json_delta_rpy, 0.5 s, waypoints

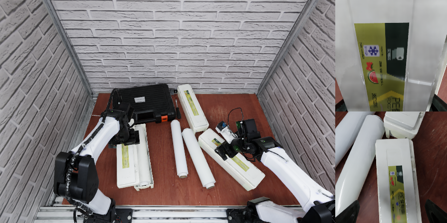R 280 -211 143, 46 27 -85, 60 -80 7, 96. L 290 253 126, 8 3 -100, 19 -98 -1, 87. Camera -111 63 885, 62 -1 -78, 0 -100 1

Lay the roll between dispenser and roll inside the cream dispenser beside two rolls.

{"right": {"position": {"x": -19.2, "y": -25.9, "z": -7.9}, "rotation": {"roll": 3.2, "pitch": 1.9, "yaw": 5.8}, "grip": 1.00}, "left": {"position": {"x": -0.8, "y": 0.7, "z": -0.3}, "rotation": {"roll": -0.1, "pitch": 0.1, "yaw": 0.0}, "grip": 0.78}}
